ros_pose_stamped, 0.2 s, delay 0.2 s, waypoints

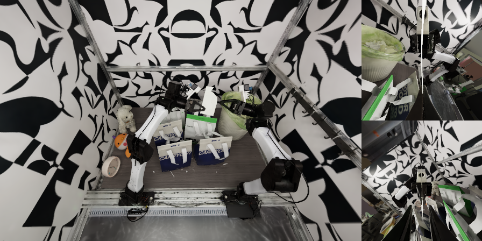R 360 -168 444, 29 95 11, 80 -17 -58, 32. L 355 -68 404, -28 -95 -11, -80 17 58, 0. Camera -118 61 893, 63 -2 -78, -1 -100 1
right_pose: {position: {x: 0.3601, y: -0.1683, z: 0.4442}, orientation: {x: -0.630, y: -0.214, z: -0.435, w: 0.606}}
right_gripper: {position: 0.0316}
left_pose: {position: {x: 0.3548, y: -0.0682, z: 0.4042}, orientation: {x: 0.607, y: -0.431, z: 0.218, w: 0.632}}
left_gripper: {position: 0.0003}

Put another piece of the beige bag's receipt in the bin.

right_pose: {position: {x: 0.3629, y: -0.1657, z: 0.4426}, orientation: {x: -0.631, y: -0.214, z: -0.433, w: 0.608}}
right_gripper: {position: 0.0320}
left_pose: {position: {x: 0.3548, y: -0.0682, z: 0.4042}, orientation: {x: 0.607, y: -0.427, z: 0.220, w: 0.633}}
left_gripper: {position: 0.0000}
